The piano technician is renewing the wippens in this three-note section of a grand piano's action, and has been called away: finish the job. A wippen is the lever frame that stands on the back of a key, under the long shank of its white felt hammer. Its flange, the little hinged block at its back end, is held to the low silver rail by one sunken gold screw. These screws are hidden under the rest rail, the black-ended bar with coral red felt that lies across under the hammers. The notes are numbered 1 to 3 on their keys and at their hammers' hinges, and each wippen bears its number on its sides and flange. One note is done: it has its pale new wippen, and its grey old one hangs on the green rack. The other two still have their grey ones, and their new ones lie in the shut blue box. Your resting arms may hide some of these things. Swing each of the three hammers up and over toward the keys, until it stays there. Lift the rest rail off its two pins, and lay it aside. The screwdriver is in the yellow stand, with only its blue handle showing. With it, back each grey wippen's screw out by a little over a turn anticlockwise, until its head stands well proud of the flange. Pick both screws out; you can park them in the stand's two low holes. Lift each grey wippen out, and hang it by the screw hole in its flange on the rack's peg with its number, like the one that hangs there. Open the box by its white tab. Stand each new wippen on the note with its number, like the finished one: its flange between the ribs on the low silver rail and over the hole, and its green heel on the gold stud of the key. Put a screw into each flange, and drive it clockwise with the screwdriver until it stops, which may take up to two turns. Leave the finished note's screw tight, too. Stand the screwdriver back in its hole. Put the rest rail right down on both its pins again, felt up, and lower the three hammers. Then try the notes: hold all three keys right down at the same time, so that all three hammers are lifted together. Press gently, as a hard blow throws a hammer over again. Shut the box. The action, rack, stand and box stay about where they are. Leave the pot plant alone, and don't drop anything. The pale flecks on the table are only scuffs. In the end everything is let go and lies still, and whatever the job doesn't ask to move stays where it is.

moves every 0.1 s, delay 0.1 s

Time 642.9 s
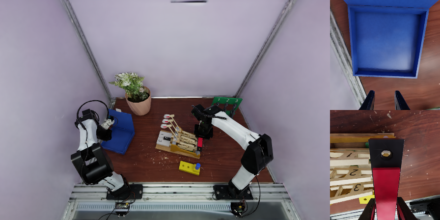C550 R554687347500600498597499475028 L409688351506598518596500470024

R502503501501501499490
R502502501
hold
hold
hold
hold
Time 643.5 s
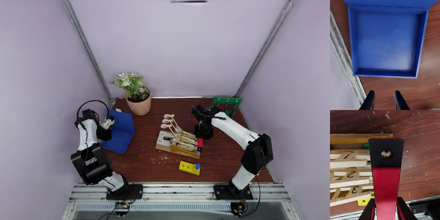C550 R554688347501600499597498476028 L409688351506598518596500470024

hold
R500499501
R500500501
R499503502
R498506503501500501490
R498510503
R498513503
R499515501
R500517499500500500490
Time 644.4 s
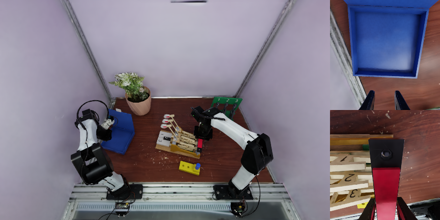C550 R555691347502600499597498476028 L409688351506598518596500470024

R500511500
R500504501
hold
hold
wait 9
R500501499499500500520
